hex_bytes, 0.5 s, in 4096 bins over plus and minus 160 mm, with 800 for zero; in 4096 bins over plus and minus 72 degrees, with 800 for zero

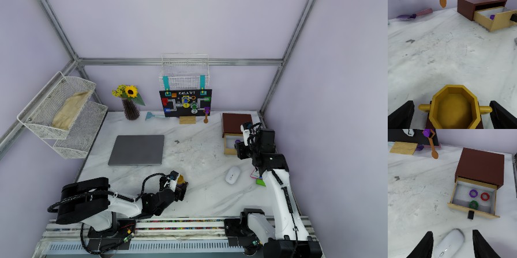R 225 647 430, -16 68 72, 98 0 21, 47. L -72 819 329, 42 41 81, 89 1 -46, 88. Camera 881, 1 78 63, 100 -1 0

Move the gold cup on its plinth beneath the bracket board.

8008008008008008007AD7FE80A8007FE8027FD08A
